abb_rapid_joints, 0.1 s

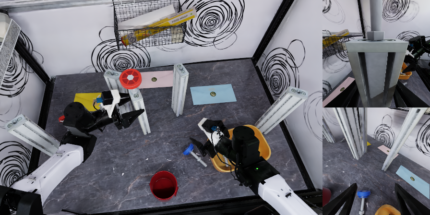R joints 21 60 30 4 -21 -19, 300 -130 188, 67 62 -41, 72 -68 15, 80. L joints -13 84 45 45 55 -1, 355 88 303, 39 -92 6, -92 -39 -5, 61. Camera 15 4 865, 50 1 -87, -1 -100 -1
T_ROB_R: MoveAbsJ [20.7,60.5,30.3,4.0,-20.6,-18.7], vmax, fine, tool0;
T_ROB_R: g_MoveTo 80.2;
T_ROB_L: MoveAbsJ [-12.7,84.4,45.1,44.8,54.9,-1.4], vmax, fine, tool0;
T_ROB_L: g_MoveTo 60.7;

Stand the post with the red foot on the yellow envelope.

T_ROB_R: MoveAbsJ [25.8,60.6,33.3,-5.3,-9.8,-19.6], vmax, fine, tool0;
T_ROB_R: g_MoveTo 79.8;
T_ROB_L: MoveAbsJ [-9.0,79.8,40.8,44.1,48.3,-0.1], vmax, fine, tool0;
T_ROB_L: g_MoveTo 38.6;
